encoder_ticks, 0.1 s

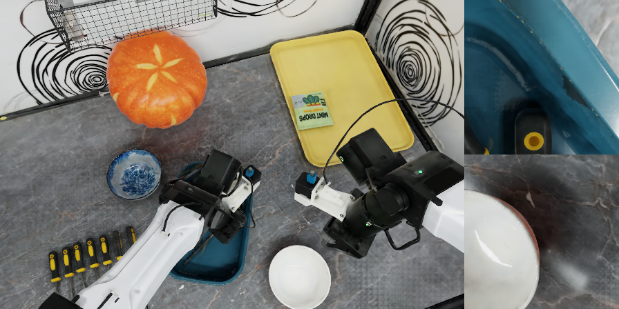R joints 10 80 57 -65 -18 -23, 220 -213 121, -1 31 -95, 55 -79 -26, 26. L joints -43 131 97 -42 9 16, 338 -54 19, 7 -28 -96, -88 -47 7, 24. Camera 148 -3 754, 41 -13 -90, -31 -95 0
2163,2954,2694,1312,1849,1781,26,1556,3533,3153,1568,2155,2232,24

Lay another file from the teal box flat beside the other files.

2163,2954,2694,1312,1849,1781,26,1555,3545,3156,1580,2154,2231,24
